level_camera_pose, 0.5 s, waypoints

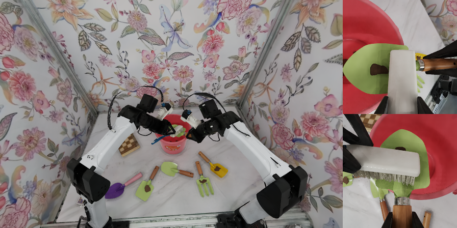R 70 589 398, -54 80 26, 60 15 78, 21. L -21 567 409, 67 73 14, 67 -51 -54, 33. Camera 822, -2 73 68, 100 3 0
R517647349446580526560515578021 L495642352567573514567449446033

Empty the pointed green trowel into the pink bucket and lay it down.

R517647349446579527560514579000 L491643353566574514569448450000
